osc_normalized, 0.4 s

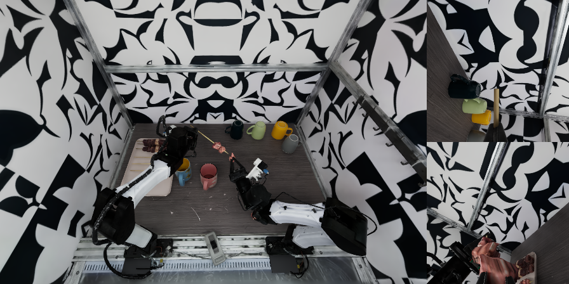R 279 -59 267, 94 30 15, 27 -41 -87, 17. L 446 106 278, 91 -33 -26, 21 -18 96, 3. Camera -128 41 909, 62 -2 -78, -2 -100 1

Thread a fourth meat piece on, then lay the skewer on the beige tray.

[-0.001, 0.002, -0.002, 0.001, 0.003, 0.006, 0.71, 0.000, 0.000, 0.000, 0.000, 0.000, 0.000, 1.00]
